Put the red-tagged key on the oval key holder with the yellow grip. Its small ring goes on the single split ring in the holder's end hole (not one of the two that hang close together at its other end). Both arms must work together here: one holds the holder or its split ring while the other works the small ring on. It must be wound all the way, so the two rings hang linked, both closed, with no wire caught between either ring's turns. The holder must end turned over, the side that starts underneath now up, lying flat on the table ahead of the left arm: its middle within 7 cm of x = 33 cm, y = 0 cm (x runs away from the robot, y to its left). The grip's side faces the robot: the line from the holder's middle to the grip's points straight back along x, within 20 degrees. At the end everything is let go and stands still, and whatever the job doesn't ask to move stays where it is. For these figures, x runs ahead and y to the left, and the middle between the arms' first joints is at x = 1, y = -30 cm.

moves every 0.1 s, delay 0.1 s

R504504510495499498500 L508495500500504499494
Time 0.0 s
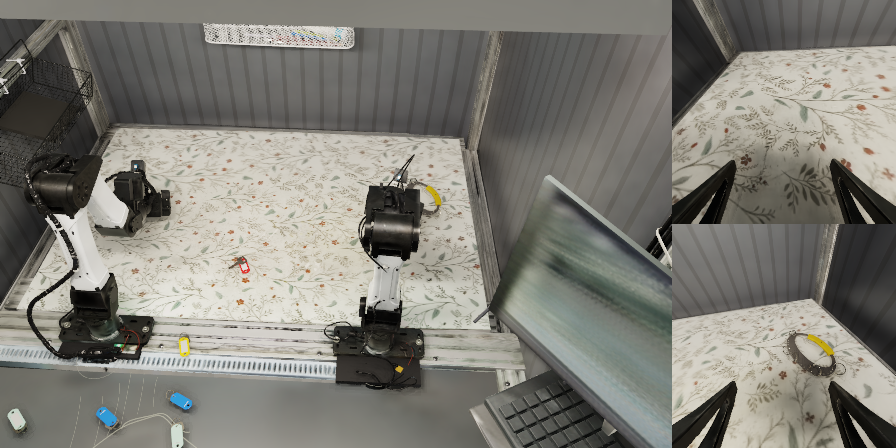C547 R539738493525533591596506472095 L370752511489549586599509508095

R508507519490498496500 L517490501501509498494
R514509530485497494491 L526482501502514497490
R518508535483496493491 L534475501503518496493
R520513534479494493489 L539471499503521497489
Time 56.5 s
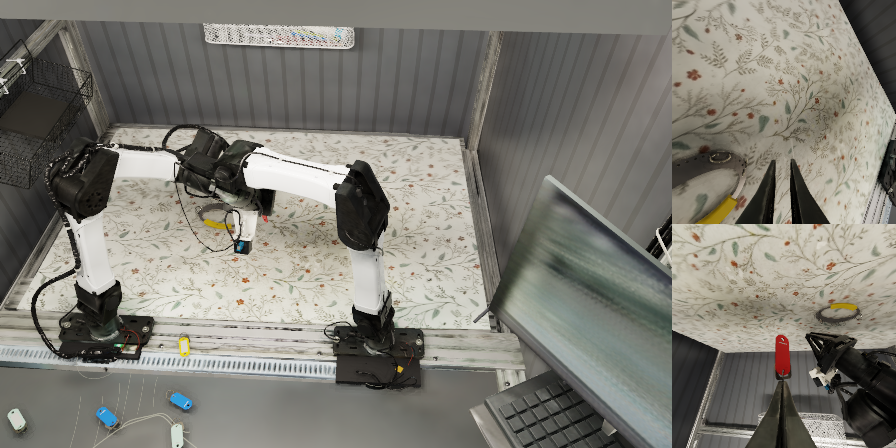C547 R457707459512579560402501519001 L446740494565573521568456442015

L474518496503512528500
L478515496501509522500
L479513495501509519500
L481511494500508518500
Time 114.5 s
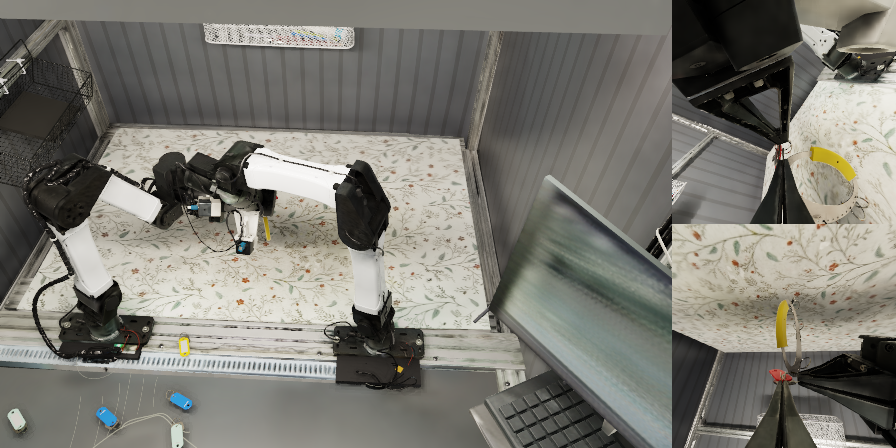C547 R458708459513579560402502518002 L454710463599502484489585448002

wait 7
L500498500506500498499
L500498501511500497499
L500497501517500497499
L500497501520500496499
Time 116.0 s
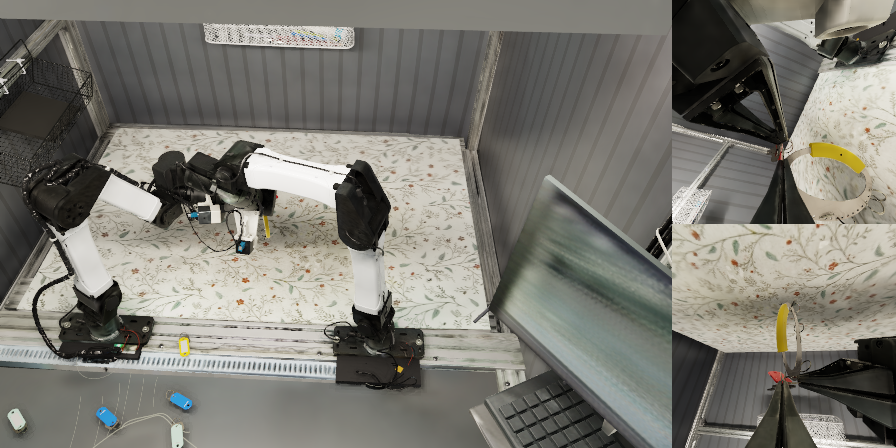C547 R458708459513579560402502518002 L453710463599502484493594467002

L500497499523500496499
L500497499523501496499
L500497499523501495499
L500497499523500495499
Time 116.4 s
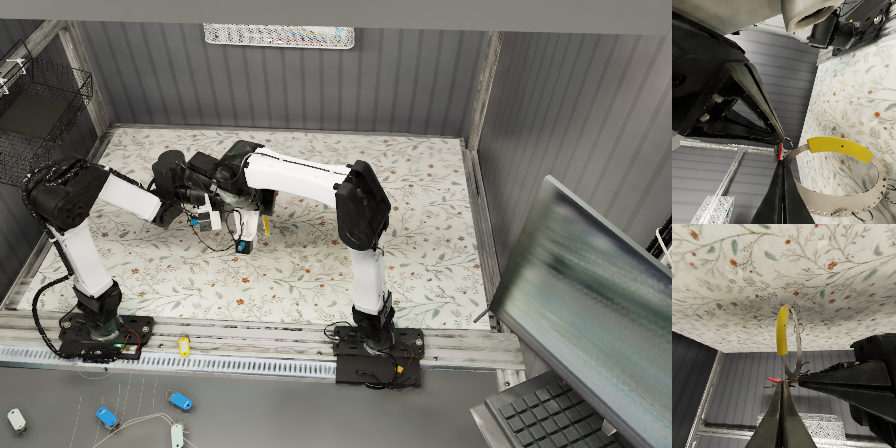C547 R457708460512579560402501518002 L453709464599502484496599487002

L500498498522501496499
L500498498523500496499
L499498498523500496499
R502500500 L499498498522500496499
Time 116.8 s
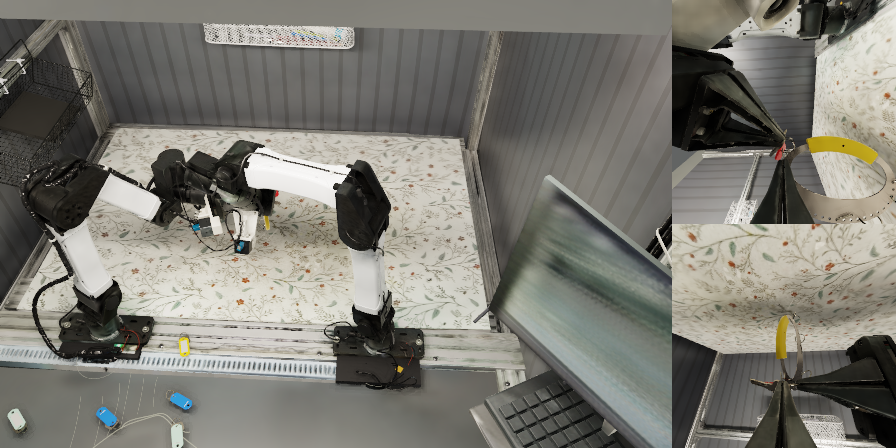C547 R457708459511579560402500518002 L453708464599501485500600506002

R502500500 L499498498522501496499
R502500500 L499498498522501496499
R503500500 L499498497523501496499
R502501500 L500498497523501496499
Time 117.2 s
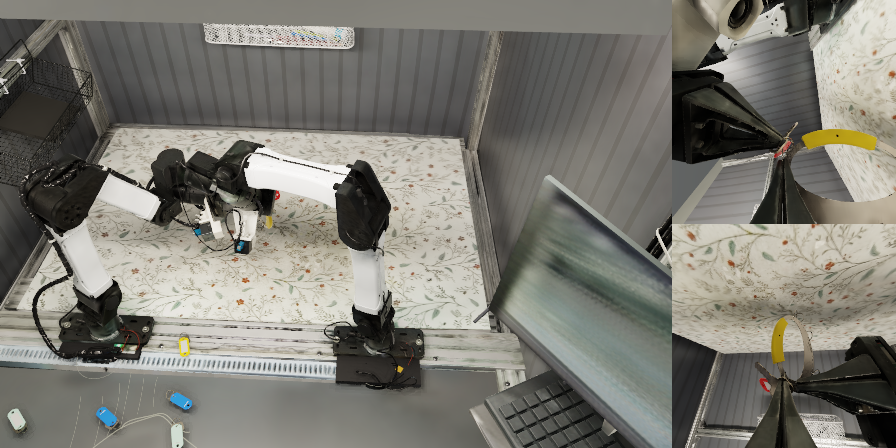C547 R457708460511579560402500518002 L453708463599501485503597525002

R502501499 L500498497517501497499
R502501499 L500499498511501498499
R502501499 L500499498507501498499
R502501499 L500499498505500499499
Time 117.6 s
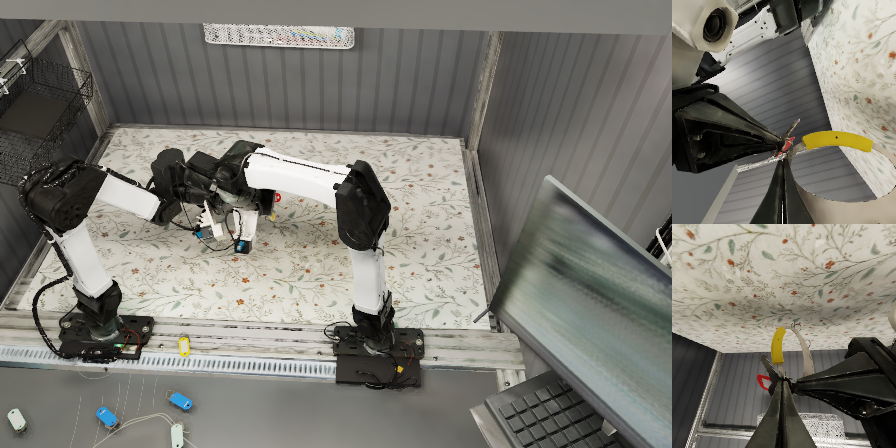C547 R457708460511579560402500518002 L453708463599501485505592538002

R502501499 L499499498504500499499
L500499498503500499499
L500499498
L500499498
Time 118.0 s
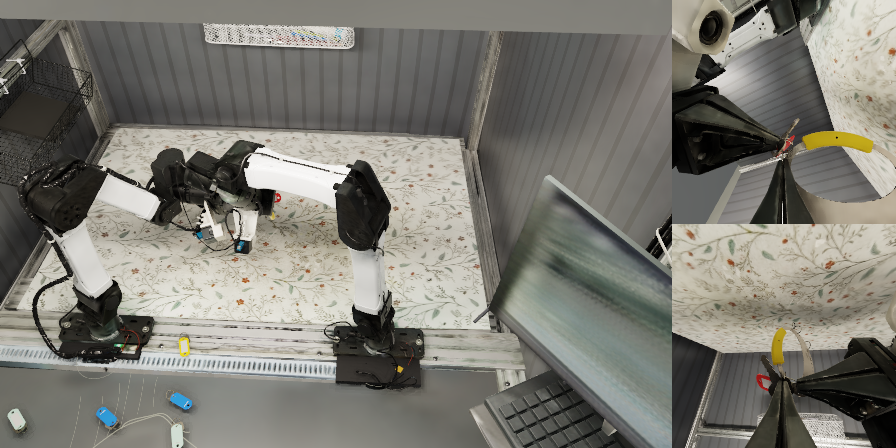C547 R457708460511579560402500518002 L453708463599501485506591540002

L500499498
L499499498
L499499498
L499499498
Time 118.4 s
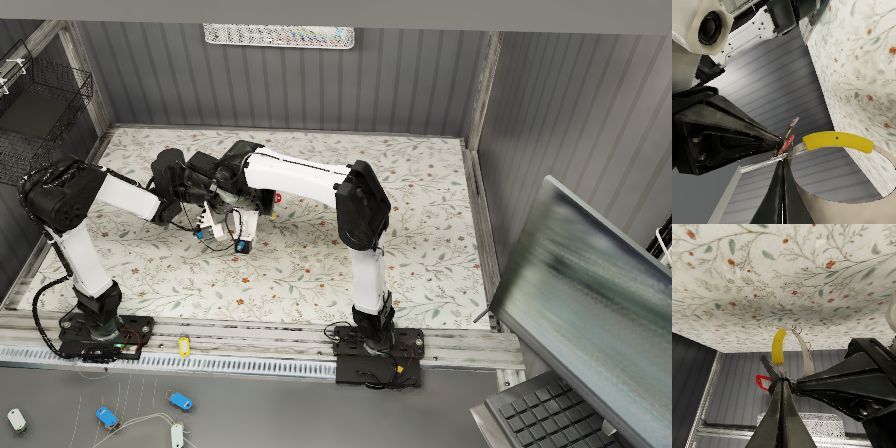C547 R457708460512579561402500518002 L453708463599501485506591541002

hold
hold
hold
hold
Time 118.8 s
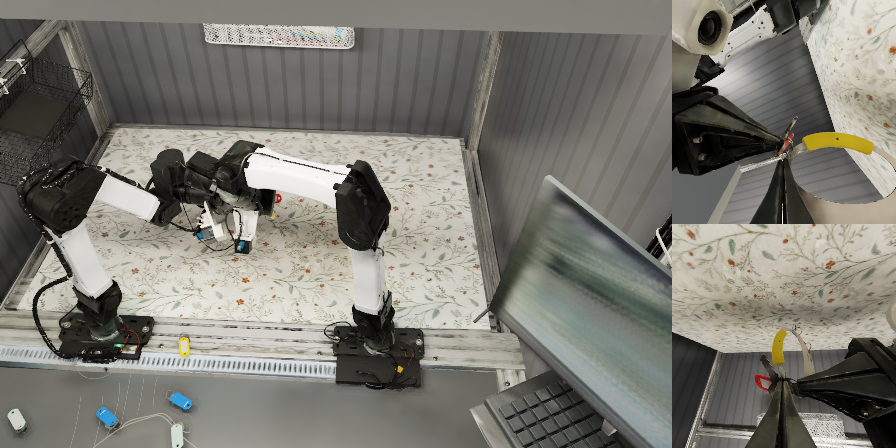C547 R457708460512579560402500518002 L453708463599501485506591541002

hold
hold
hold
hold
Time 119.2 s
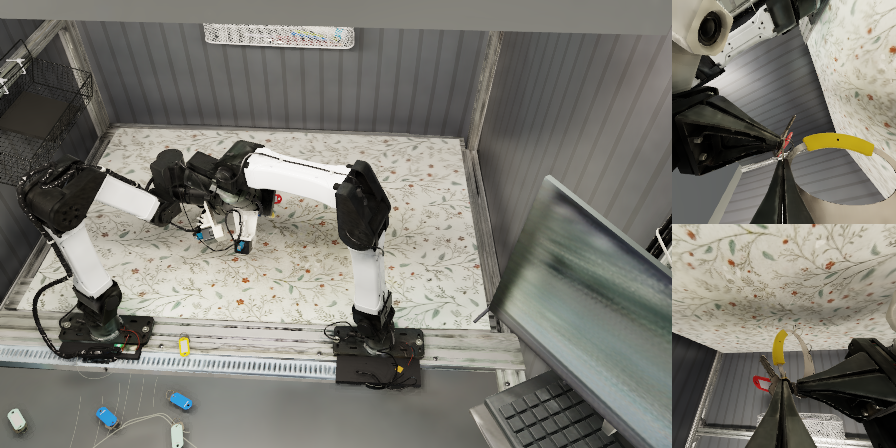C547 R457708460511579560402500518002 L453708463599500485506591541002

L500500499501501500499
L500499499502501500499
hold
L500499498503501499499
L500499498503501499499
L500499498503501499499
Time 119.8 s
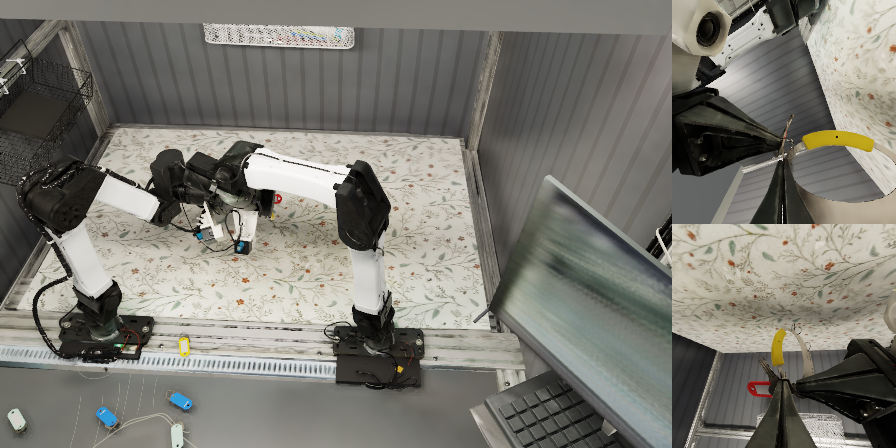C547 R457708459511579560402500518002 L453707463599500485506590543002

L500499498503500500499
hold
hold
hold
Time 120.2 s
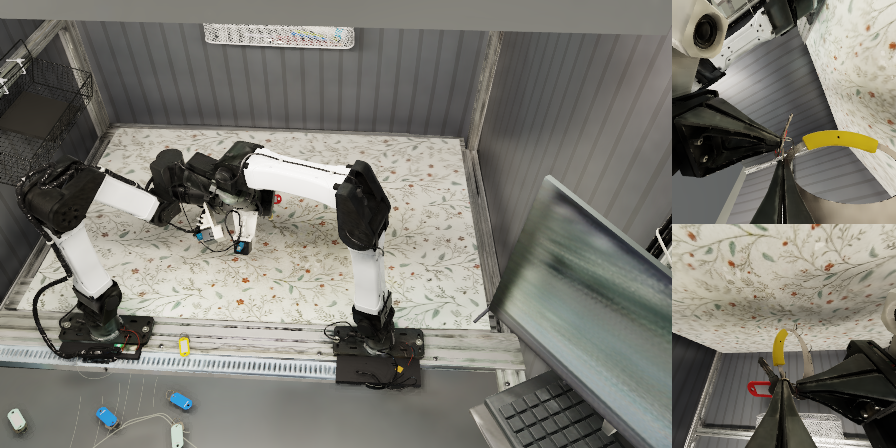C547 R457708459511579560402500518002 L453707462599500485507589545002

hold
hold
R501500500500500500514
R501500501500500500513
